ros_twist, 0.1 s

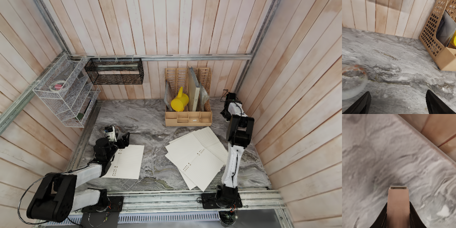R 514 -484 27, 26 -33 -91, -77 -64 1, 24. L 346 241 115, 93 -22 -31, -14 -95 26, 81. Camera -133 -50 879, 64 -1 -77, -3 -100 -1

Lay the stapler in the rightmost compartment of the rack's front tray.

right_twist: {linear: {x: -0.012, y: 0.075, z: 0.120}, angular: {x: 0.12, y: -0.20, z: -0.28}}
right_gripper: {position: 0.013}
left_twist: {linear: {x: -0.044, y: -0.087, z: 0.012}, angular: {x: -0.27, y: 0.18, z: -0.17}}
left_gripper: {position: 0.077}
